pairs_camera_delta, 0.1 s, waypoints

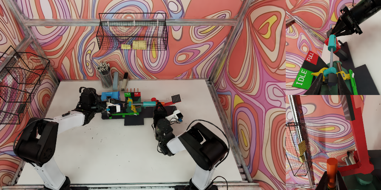R 88 55 883, 0 -78 62, 1 62 78, 14. L -99 54 863, 95 -6 29, 3 100 9, 24. Camera 880, 0 -64 -77

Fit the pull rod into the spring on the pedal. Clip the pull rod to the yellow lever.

R: position x=+8 y=+0 z=+0 rotation rx=+0.4 ry=+0.6 rz=+0.7 grip=-13 | L: position x=-25 y=+5 z=-10 rotation rx=-0.9 ry=+0.6 rz=+0.5 grip=+1
